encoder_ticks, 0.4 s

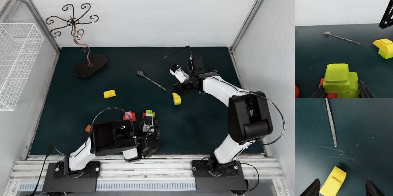R joints 13 98 62 -24 -13 -25, 392 -175 97, 44 34 -83, 66 -75 4, 64. L joints -76 130 40 69 -68 -19, 241 -22 41, 98 -11 -13, -12 -99 -1, 46. Camera -115 -15 861, 50 1 -87, -1 -100 -1
2196,3159,2753,1776,1897,1761,64,1183,3526,2502,2838,1270,1836,46

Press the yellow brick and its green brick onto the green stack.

2236,3354,3082,1321,1961,1284,78,1183,3526,2502,2838,1270,1836,42
